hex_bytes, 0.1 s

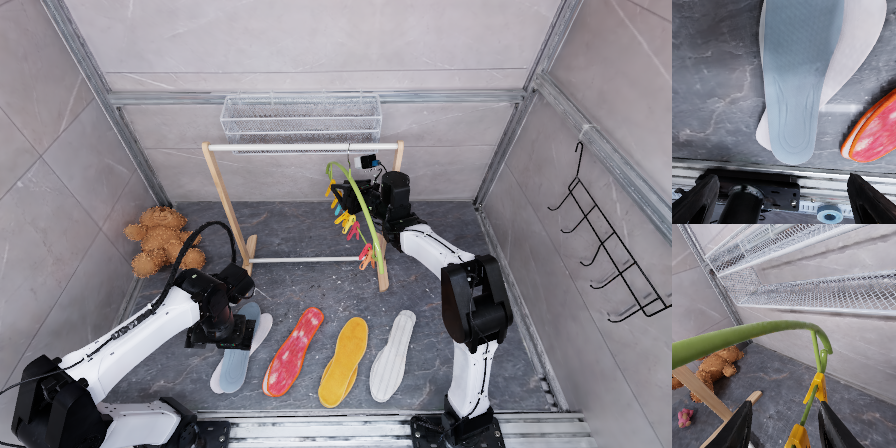R 14 611 667, -72 12 69, 69 31 66, 47. L -258 770 300, -10 100 -2, 100 10 0, 90. Camera 895, 0 75 66, 100 0 0

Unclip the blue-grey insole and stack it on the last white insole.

7E77D47CC8308008197A780080080080080080000B
